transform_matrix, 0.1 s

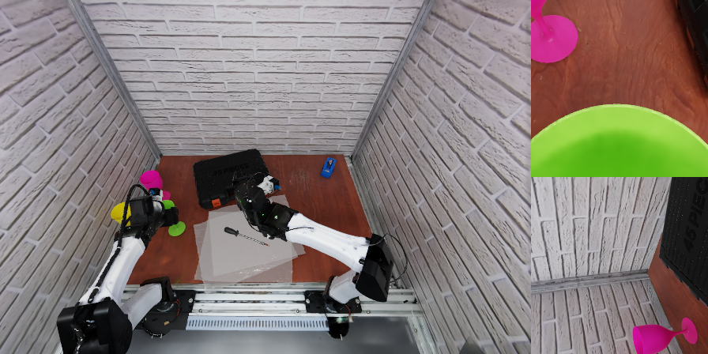R 315 36 323, 88 39 -27, -25 -10 -96, 59. L 295 353 137, 70 10 -71, 14 -99 0, 81. Camera -123 -50 891, 63 -1 -78, 0 -100 1
right matrix: 0.406 -0.251 0.879 0.315 -0.914 -0.100 0.394 0.036 -0.011 -0.963 -0.270 0.323; gripper: 0.059
left matrix: 0.699 0.142 0.701 0.295 0.097 -0.990 0.103 0.353 0.708 -0.004 -0.706 0.137; gripper: 0.081

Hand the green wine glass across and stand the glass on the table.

right matrix: 0.406 -0.251 0.879 0.315 -0.914 -0.101 0.393 0.036 -0.010 -0.963 -0.270 0.323; gripper: 0.060
left matrix: 0.683 0.142 0.716 0.301 0.091 -0.990 0.109 0.354 0.724 -0.009 -0.689 0.134; gripper: 0.075
